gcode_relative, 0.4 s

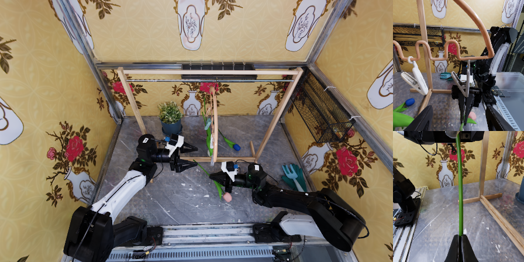R 199 -21 183, 22 97 -11, 97 -23 -6, 4. L 223 58 315, -5 -100 0, -100 5 6, 65. Camera -129 62 894, 64 -2 -77, -2 -100 1

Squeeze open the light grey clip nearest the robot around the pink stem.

T1 G91 G1 X-1.4 Y-2.4 Z12.4 A4.3 B-0.4 C-0.6 S0.0
T2 G91 G1 X7.7 Y-2.1 Z4.0 A0.0 B0.0 C0.0 S66.1
